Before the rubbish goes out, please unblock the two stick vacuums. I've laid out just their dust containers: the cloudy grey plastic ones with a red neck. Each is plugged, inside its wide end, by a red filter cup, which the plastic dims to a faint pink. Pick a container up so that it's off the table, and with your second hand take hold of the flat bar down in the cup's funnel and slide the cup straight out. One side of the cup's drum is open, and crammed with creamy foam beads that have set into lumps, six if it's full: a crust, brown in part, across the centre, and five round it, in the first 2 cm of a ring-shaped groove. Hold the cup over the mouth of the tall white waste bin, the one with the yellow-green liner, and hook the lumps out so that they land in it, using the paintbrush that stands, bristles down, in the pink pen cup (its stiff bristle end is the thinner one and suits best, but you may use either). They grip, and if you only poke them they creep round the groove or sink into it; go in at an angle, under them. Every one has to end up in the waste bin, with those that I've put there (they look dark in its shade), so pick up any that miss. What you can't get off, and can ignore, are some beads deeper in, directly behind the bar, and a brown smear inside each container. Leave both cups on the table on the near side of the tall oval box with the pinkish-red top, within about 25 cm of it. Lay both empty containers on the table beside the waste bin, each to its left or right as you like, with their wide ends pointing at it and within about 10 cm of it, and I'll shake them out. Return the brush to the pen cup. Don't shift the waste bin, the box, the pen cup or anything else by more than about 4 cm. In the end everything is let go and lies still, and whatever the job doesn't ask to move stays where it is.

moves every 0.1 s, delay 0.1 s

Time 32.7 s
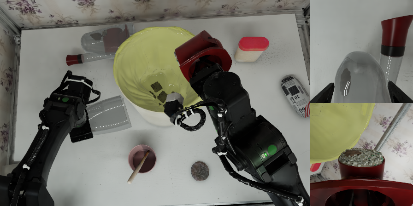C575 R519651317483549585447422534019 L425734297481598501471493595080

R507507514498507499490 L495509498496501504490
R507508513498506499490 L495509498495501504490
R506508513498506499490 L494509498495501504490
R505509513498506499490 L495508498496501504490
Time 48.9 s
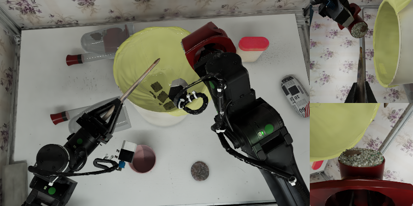C575 R523654325488553584447425539019 L471665296566498575500600503010

L515487504510506501491
L512480503509504498491
L510473501510504496491
L510471499510504495491
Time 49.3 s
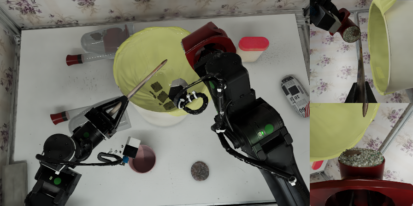C575 R523654325488553584447425539019 L474669300569502572493600503010

L510474500509503495491
L510476500508503495491
L509476501508502495491
L506476499508502495491
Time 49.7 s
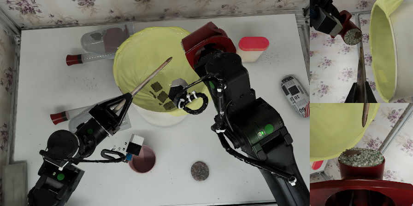C575 R523654325488553584447425539019 L477668301570502571493600504010

L504475497508502495491
L502476497508502495491
L501476497508501495491
L501476496508502495491
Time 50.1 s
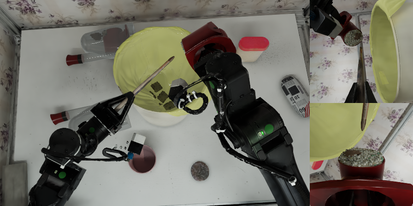C575 R523654325488553584447425539019 L478668302571501571493600505010

L501477496508501495491
L501479497507501495491
L501483497505501496491
L501488497503501497491
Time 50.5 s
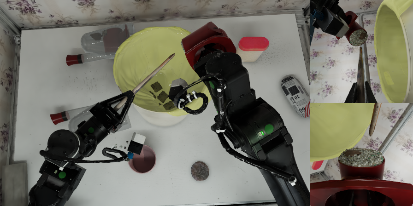C575 R523654325488553584447425539019 L478664301571496570496599510010

L500494498
L500498498
hold
hold
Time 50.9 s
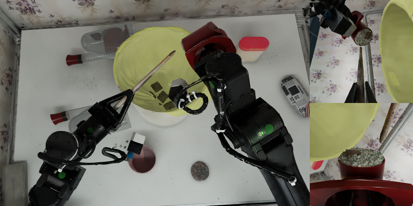C575 R523654325488553584447425539019 L478662301571493570497599512010

hold
hold
hold
L500502499
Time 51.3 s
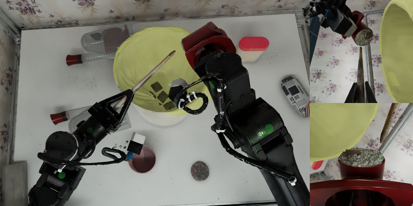C575 R523654325488553584447425539019 L478661301571493570498599512010

L500503500
L500503500
L500504501
R496501499 L500504501
R492501497500498500490 L500505501
R488500495500497500490 L500504501
R484501494500496499490 L499503502
R483501493500496499490 L499503502
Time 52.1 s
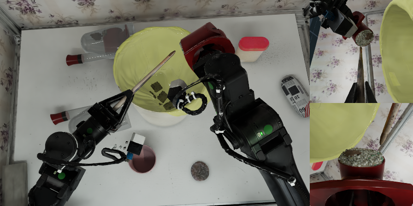C575 R521654324486553584447425538019 L478661301571493570498599512010

R484501494500496500490 L499503502499499501491
R486501494500496500490 L499503502
R487501495500497500490 L499502502
R489501495 L498501503500498500491
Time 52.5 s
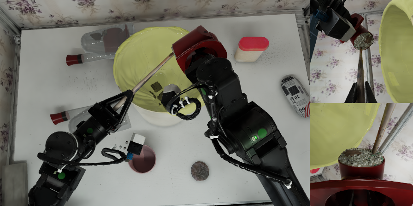C575 R517654322484553583445425537019 L478662301571494570498599511010

R490501495500497499490 L498501503
R490501496 L498500502
R488501495500497499490 L498500502
R486501494500496499490 L499500502
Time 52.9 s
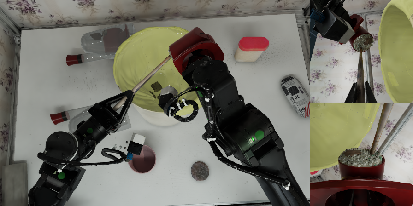C575 R516654321483552584445425536019 L478662301571494570498599511010

R487501494500496500490 L499500502
R487502495500496500490 L499500502
R488502495500495500490
R488502495499495500490
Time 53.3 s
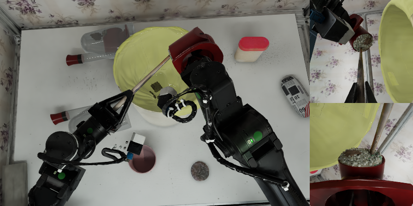C575 R516654321484552584444425536019 L478662301571494570498599511010

R488502495499495500490
R488503495499495500490
R488503495499495500490
R489503495499495500490
R490503495499495500490
R490504495498496500490
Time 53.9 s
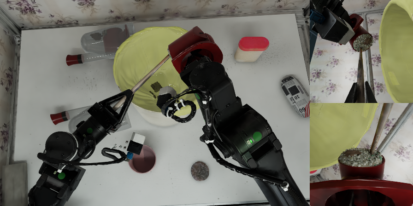C575 R515654321484551585445424535019 L478662301570493571498599512010

R491504495498496500490
R492504494498496500490
R492504495498496500490
R492504495498496500490
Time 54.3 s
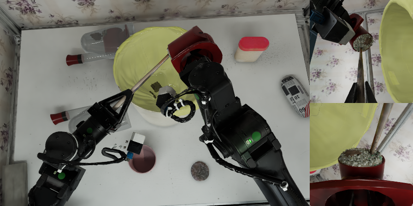C575 R515654321484550585445424535019 L478662301570493571498599512010

R493504495498496500490
R493504495498496500490
R493504494498496500490
R493504494497496500490
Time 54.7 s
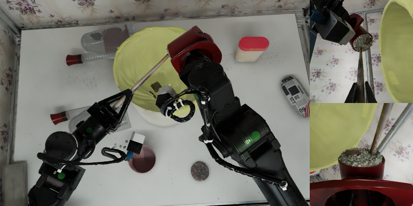C575 R515654322484550585445424535019 L477662301570493571498599511010

R493503494497496501490
R494503494497496501490
R494503494497496501490
R494503494497496501490
R494503494497496500490
R494503494498496500490
R493503494497496501490 L500502501500499500491
R493503493497496501490 L499504503499498501491
R493503493497496501490 L498506504498497501491
R492503493497496501490 L496508505497496501491
R491503493497495501490 L495510506496495502491
R490503492498495501490 L495512507495495502491
R490503492498495501490 L495512507495495502491
R490503492498495501490 L495512507496495502491
R490501492498495501490 L495510507496495502491
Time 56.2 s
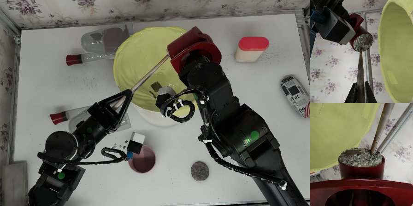C575 R515655321484551585444425535019 L477662301570494571497599511010

R490500492498495501490 L495510507496495502491
R490500492498495501490 L495509506496495502491
R490500492498495501490 L495509506496495502491
R490499492498495501490 L495509506497495502491
R490499493499495501490 L495509507497495502491
R490499493499495502490 L495509507497495502491
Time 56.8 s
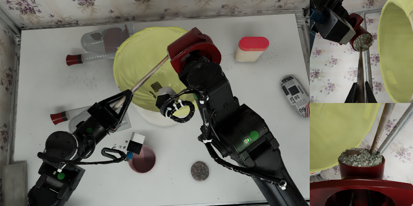C575 R515655321485552584444425535019 L477663301570495571497599510010

R490499493499495502490 L495509507497495502491
R490499493499495502490 L495509507497495502491
R490499493499495502490 L495509507497495502491
R490499493499495502490 L495509507497495502491
R491499493499495502490 L495511507496494502491
R491499493498495502490 L495513508495494503491
R493499494498496502490 L495515508494494503491
R494499495499496502490 L494517508494494503491
R497498496499497502490 L495517507494494503491
R499498498499497502490 L495518507493495504491
R503498499499498502490 L496518506493496504491
R507498501499499502490 L497517506494496503491
R512497504499501502490 L498515504494497503491
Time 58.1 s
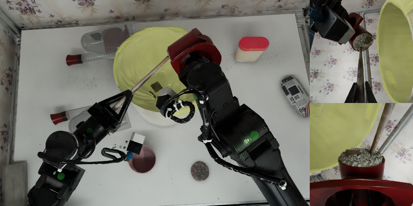C575 R515655321485552584443426536019 L477663301570496571497600509010

R517496507500503503490 L499513504495498503491
R519495510501501503490 L497510502495500501491
R521493513503500504490 L496506501496502500491
R521492513503501503490 L497505500496503500491
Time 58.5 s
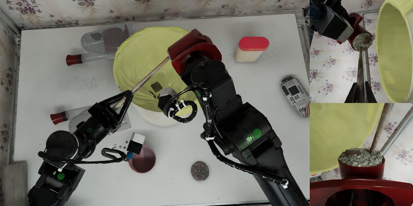C575 R515657322481554582443426536019 L477664301570497571496600508010

R524490513504503502490 L498501501497503499491
R527487512506505502490 L500497501498503498491
R530487513506506502490 L501494502498503498491
R532486514507507502490 L501490502499503497491
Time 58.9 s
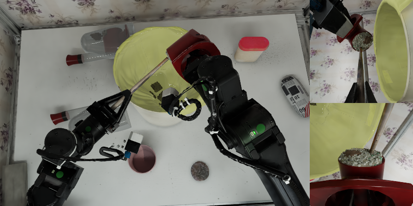C575 R515659323475556579443425535019 L477665302571499570496600506010

R533483514507507502490 L501485502500502497491
R533481513508508501490 L500483501501502497491
R532482511508509501490 L500484500501502497491
R531484511507510500490 L499486499501502497491
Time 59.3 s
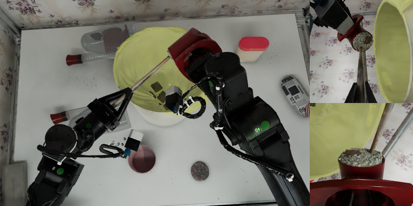C575 R516659324471555579444424532019 L477665303572499569497600505010

R531486511506511499490 L499487499
R531486511506511499490 L499487499
R531485511506511499490 L500487499
R528486509505510499490 L500488498
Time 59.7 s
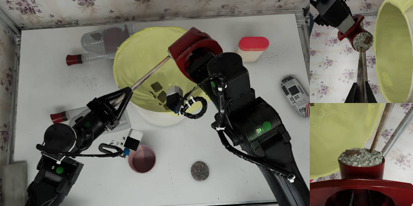C575 R516658324470554579444423531019 L477664303573498569498600504010

R525489509505510499490 L499492498
R520491508504509499490 L499498499
R514491505504507499490 L498502499
R509494504503506499490 L499502499
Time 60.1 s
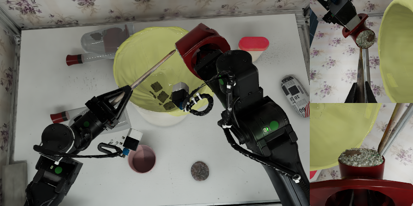C575 R521657325473552581445423532019 L477661303573496568500600506010

R507495503502504499490 L499502499
R504497502502503500490 L499502499
R502498501 L499502499
L499502499
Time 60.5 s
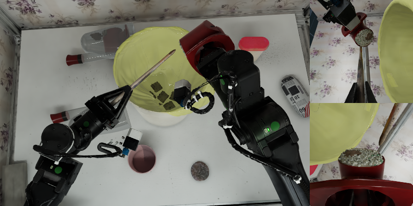C575 R523655326477551583446423532019 L477661303573496568500600506010

L499502499
R499504500 L499503500
R499505500 L500504500
R499504500 L500505501
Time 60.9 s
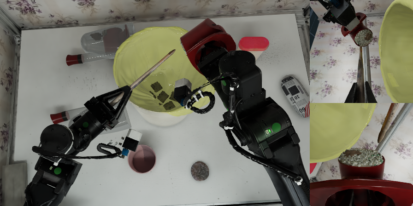C575 R523654326478549584446422532019 L477660303573495568500600507010

R499502500 L500505501
L500504500
L500504500
L500502500
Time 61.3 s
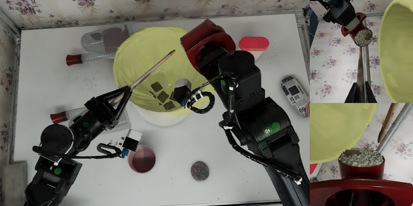C575 R523655326478550584446422532019 L477661303573496568500600506010

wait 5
R499501500 L500497500502499500491
R498502499 L500494501503499499491
R495502498499498499490 L499494501503499499491
R492501497 L499494501503499499491
R489501496499497499490 L499494501503499499491
R486501495499496499490 L499493501503498499491
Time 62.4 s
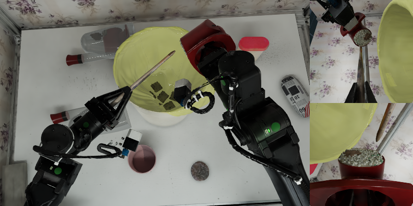C575 R523655326478550584446422532019 L477662303573497568500600505010

R482500494500495500490 L499493502503498499491
R482499494500495500490 L498493502503498499491
R482500494500496500490 L498494502503498499491
R483500494500496500490 L498494502503498499491
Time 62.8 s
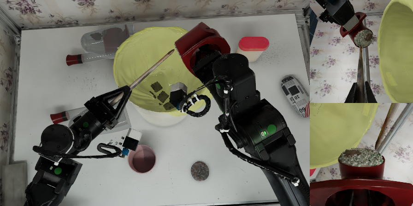C575 R519655325475550583445422531019 L477661303572496569500600506010

R486500495500497500490 L498494502503498499491
R488499496500497500490 L499495502502498499491
R489500496 L499496502
R488500496500497500490 L499496502
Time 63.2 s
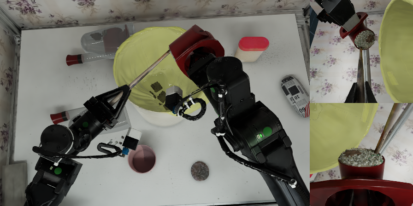C575 R516655323473550582444422529019 L476661304572495570500600507010

R486500495500496500490 L499496501
R489500496500497500490 L499497501
R492500498 L499497501
R494500498
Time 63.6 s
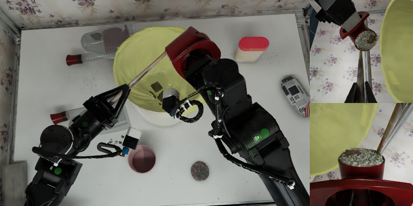C575 R514655322471550581444422528019 L476660304571494570501600508010

R494500499
R494500499
R494500499
R495500499
R497499500
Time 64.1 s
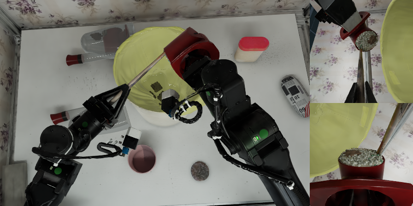C575 R513655321471550581443422528019 L476660304571494570501600508010

hold
hold
hold
R499502501
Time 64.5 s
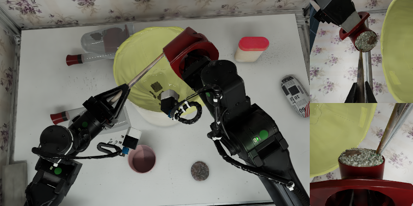C575 R513655321470550581444422527019 L476660304571493570501600508010

R499502501
R499503501
R499502501
R499502501
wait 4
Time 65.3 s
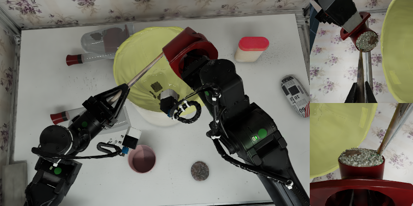C575 R513655322470550581443422528019 L476660304571494570501600508010

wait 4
R501500500 L502502501496497503491
R502500500 L504504503491494505491
R500500499 L506500502489492507491
R499500499 L506498501488491509491
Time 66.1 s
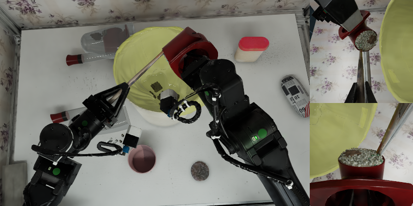C575 R513655322470550581443422527019 L476659304569498572499600504010

R495501497500499499490 L503499499488489510491
R491501494500498499490 L500500498488488511491
R490501493500497499490 L499499498493491508491
R491502494 L499498499496494505491
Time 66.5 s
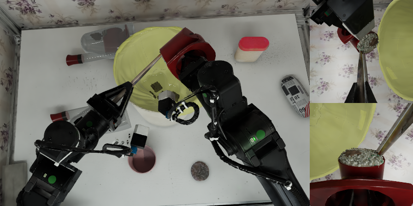C575 R510655321469550581443422526019 L478653302562511577491599493010

R495502495499498499490 L499503501498496503491
R496502496 L500505502498497503491
R500502498 L500506502499498502491
R501502499 L500506502499498502491
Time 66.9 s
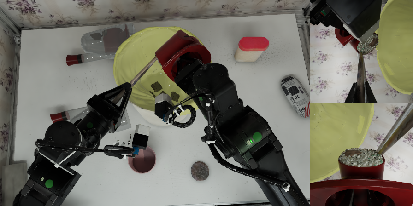C575 R508655320467550580443422525019 L478653302560514579489599491010

L500508502498498502491
R502501500 L500509502498498503491
R503501500 L500509501498499503491
R504500501 L501509501498499503491
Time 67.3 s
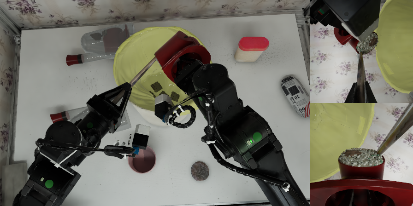C575 R508655319467550580442422525019 L477654302559515579488599490010

R505500502 L501508501498500502491
R505500502500502499490 L502508500498500502491
R505500502 L502509500498500502491
R506499502 L503509499497500502491
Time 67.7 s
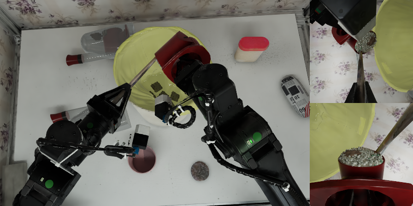C575 R508655319467551580442423525019 L477655302559517579488599489010

R508499503 L502510500497500502491
R507498504 L502510500497500503491
R508498504 L502510500497500503491
R509498504501503500490 L502511499497500503491
